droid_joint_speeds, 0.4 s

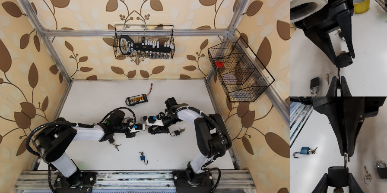R joints 17 95 54 -42 -50 -81, 237 -98 96, -15 76 -64, 98 19 0, 31. L joints -44 96 39 24 31 43, 241 -44 102, 17 -87 -46, -93 2 -36, 3. Camera -156 -61 892, 63 0 -78, -1 -100 -1

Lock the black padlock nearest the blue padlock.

[0.00, 0.01, 0.01, 0.00, 0.00, 0.00, 1.00, -0.04, -0.03, -0.03, 0.01, -0.04, -1.42, 1.00]
